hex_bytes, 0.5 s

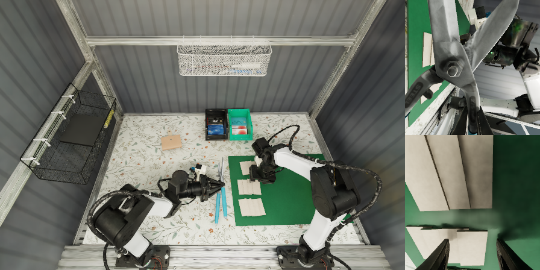R 235 876 408, -11 99 0, 99 11 -5, 54. L 59 770 340, 97 16 20, 12 -97 20, 13. Camera 900, -2 79 61, 100 2 0

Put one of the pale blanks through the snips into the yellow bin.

7E981185A8008008007A08057E68038138087F0FFF
